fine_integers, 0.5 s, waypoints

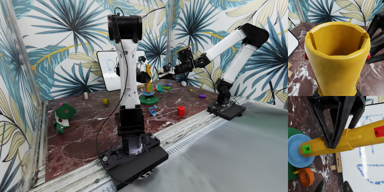R 297 -76 171, 75 54 -39, 52 -11 85, 24. L 337 -7 162, 17 -95 -27, -98 -18 0, 34. Camera -301 462 349, 77 -53 -36, -57 -82 0
29743,-7596,17105,14982,18702,15262,2391,33654,-668,16173,15570,-13037,11801,3398

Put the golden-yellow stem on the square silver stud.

29744,-7594,17116,14973,18690,15280,2377,33616,-651,13730,15757,-12957,11265,3188
